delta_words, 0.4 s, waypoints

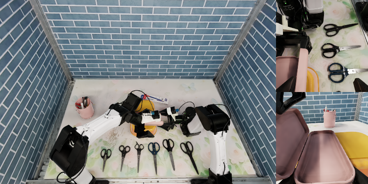R 139 823 472, -100 2 3, 3 2 100, 74. L 84 730 369, 76 65 -6, -7 -1 -100, 87. Camera 887, 1 77 64, 100 -2 0

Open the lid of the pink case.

R right 1 up 3 tipaway 0 close 4 L left 7 down 6 away 7 ccw 3 tipleft 2 open 1
